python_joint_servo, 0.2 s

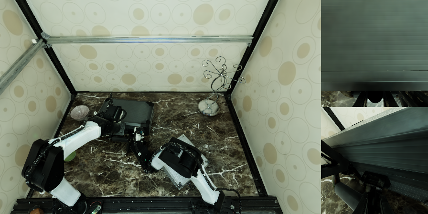R joints 59 126 56 52 27 34, 347 103 53, 83 48 -29, 34 -84 -42, 17. L joints -26 95 65 -32 -7 -14, 372 162 100, 47 -7 -88, -14 -99 1, 24. Camera -120 -54 892, 64 -1 -77, -1 -100 1
right.servo_j([1.029, 2.199, 0.983, 0.902, 0.467, 0.590])
right.gripper.move(0.017)
left.servo_j([-0.462, 1.657, 1.134, -0.567, -0.129, -0.249])
left.gripper.move(0.024)

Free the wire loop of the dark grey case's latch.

right.servo_j([1.029, 2.199, 0.983, 0.903, 0.467, 0.590])
right.gripper.move(0.000)
left.servo_j([-0.466, 1.644, 1.119, -0.563, -0.135, -0.250])
left.gripper.move(0.021)
